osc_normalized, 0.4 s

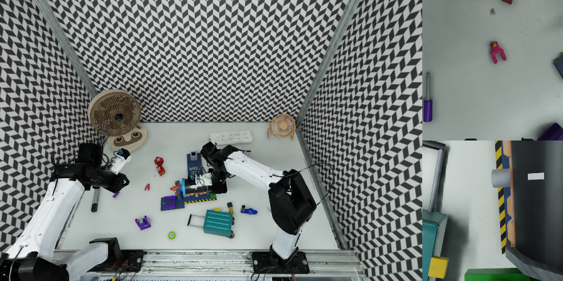R 243 -57 108, -6 22 -97, 100 9 -5, 13. L 245 292 186, 39 -17 -91, -41 -91 -1, 26. Camera -114 -60 871, 64 1 -77, 1 -100 -1

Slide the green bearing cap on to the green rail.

[0.012, -0.001, -0.003, 0.055, -0.007, 0.014, 1.00, 0.000, 0.000, 0.000, 0.000, 0.000, 0.000, 0.45]
